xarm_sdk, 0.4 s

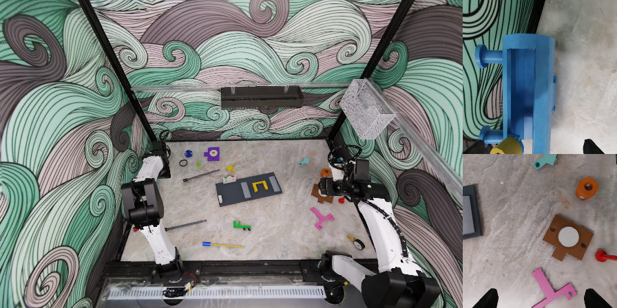R 284 -334 207, 56 1 -83, 1 -100 -1, 70. L 410 468 106, 18 51 -84, 31 -84 -45, 80. Camera -114 61 905, 64 1 -77, -1 -100 -2
right.set_servo_cartesian([283.9, -334.0, 206.9, -179.6, -34.3, 0.1])
right.set_gripper_position(628)
left.set_servo_cartesian([410.5, 468.4, 106.1, -151.9, -18.0, 10.9])
left.set_gripper_position(722)

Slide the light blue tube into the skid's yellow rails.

right.set_servo_cartesian([283.8, -334.8, 206.9, -179.6, -34.3, -0.1])
right.set_gripper_position(624)
left.set_servo_cartesian([402.8, 481.4, 95.0, -149.1, -13.8, 11.1])
left.set_gripper_position(714)
